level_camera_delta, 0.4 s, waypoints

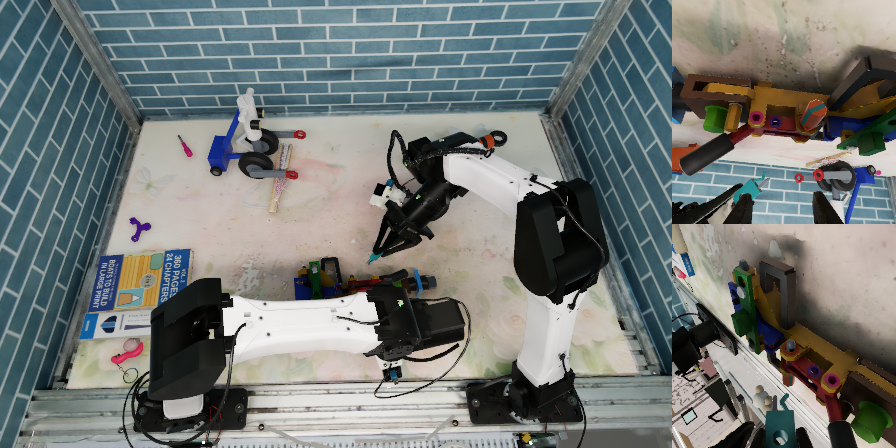R 79 718 369, -63 65 -42, 68 73 10, 16. L 54 716 266, -8 79 61, -97 8 -23, 36. Camera 833, -1 86 51, 100 1 0

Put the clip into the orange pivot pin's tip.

R500500499499500500484 L487512493500514542501
